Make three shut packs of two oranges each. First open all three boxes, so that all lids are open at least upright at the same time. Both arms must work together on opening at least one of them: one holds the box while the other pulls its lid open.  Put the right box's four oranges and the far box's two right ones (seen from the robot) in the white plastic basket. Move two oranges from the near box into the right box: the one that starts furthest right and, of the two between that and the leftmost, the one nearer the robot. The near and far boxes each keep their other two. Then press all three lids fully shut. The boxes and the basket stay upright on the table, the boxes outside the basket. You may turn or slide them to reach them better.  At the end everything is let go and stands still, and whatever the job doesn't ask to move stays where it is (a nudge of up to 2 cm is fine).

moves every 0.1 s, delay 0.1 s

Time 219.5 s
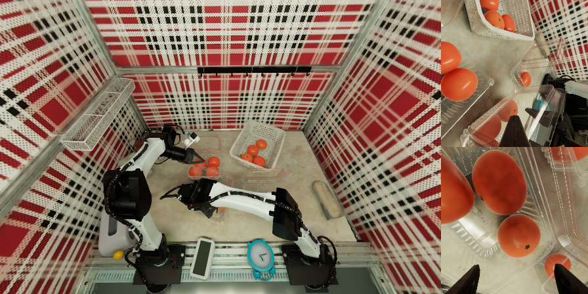C551 R495677314518593532567464565080 L480652352586551499544424452000

hold
hold
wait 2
R499505505506504505500
R499511509511509510500
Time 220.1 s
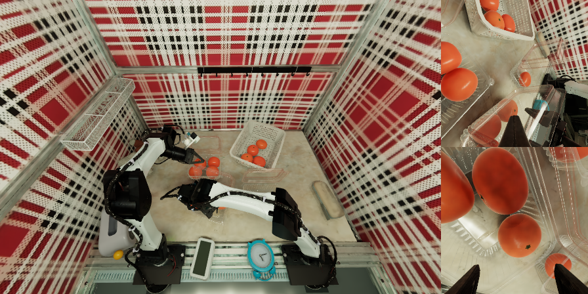C551 R495678314519593532567465565080 L480652352586551499544424452000

R503520512512509510500
R501517515512508512500
R496509517511506513500
R495505517509504512500
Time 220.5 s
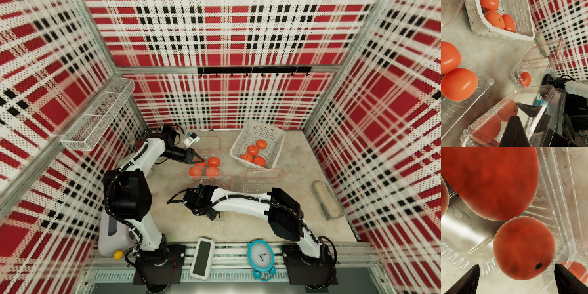C551 R499689315520592534570462560081 L480652352586551499544424452000

R496503514508503510500
R497503511506502509500
R498503509505501508500
R498502509505501507500
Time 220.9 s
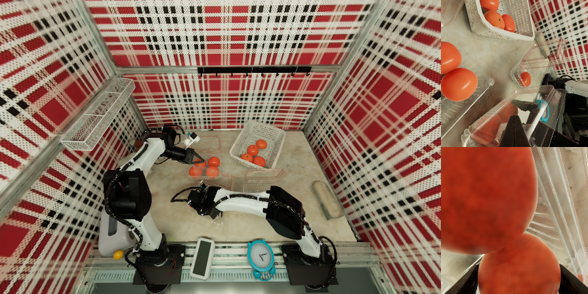C551 R500695318517591537573463557080 L480652352586551499544424452000

R498496507505501506494
R499496506504501504494
R500496506504501503487
R501495505503501502487
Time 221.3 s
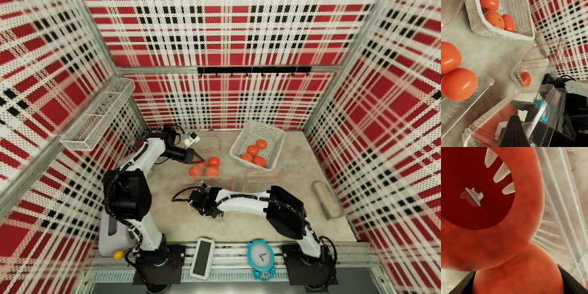C551 R499696319515591538575465556073 L480652352586551499544424452000

R501495504503501502487
R501494503503500502487
R501494503503500502487
R500493503503500502494
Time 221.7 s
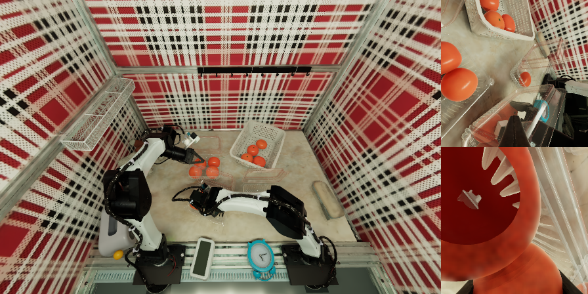C551 R500696320514591539575465556065 L480652352586551499544424452000

R499494502502500502494
R498494501501500501494
R499496501500500501504
R499497500
